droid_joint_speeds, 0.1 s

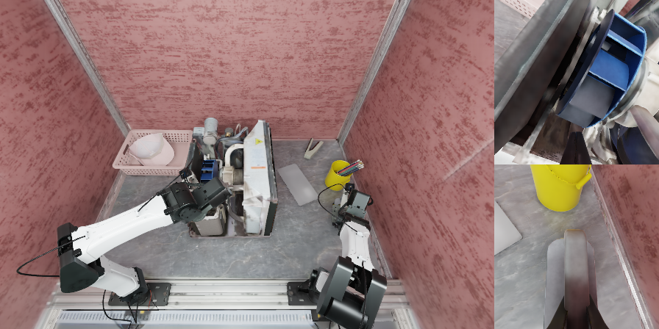R joints -27 66 33 -18 0 -15, 269 -448 90, 56 -31 -77, -27 -94 19, 16. L joints -58 86 82 -64 -36 -81, 258 78 224, 65 7 -76, 40 -87 27, 0. Camera -121 -68 885, 62 0 -79, 0 -100 0

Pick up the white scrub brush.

[-0.01, 0.00, 0.00, 0.00, -0.04, 0.03, 1.00, 0.00, 0.00, 0.00, 0.00, 0.00, 0.00, 1.00]
